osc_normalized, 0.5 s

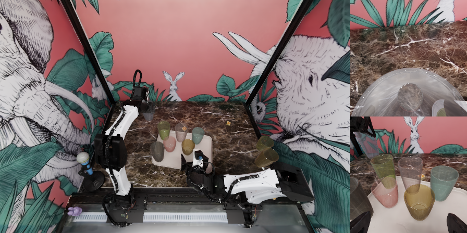R 188 -28 178, 95 21 -22, 20 -98 -9, 90. L 496 236 209, 65 -6 -76, -9 -100 0, 81. Camera -127 64 882, 63 -1 -77, 0 -100 1

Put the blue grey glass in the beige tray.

[0.040, -0.314, 0.034, -0.020, 0.161, -0.168, -1.00, -0.227, -0.178, 0.306, 0.003, 0.002, -0.013, -0.65]
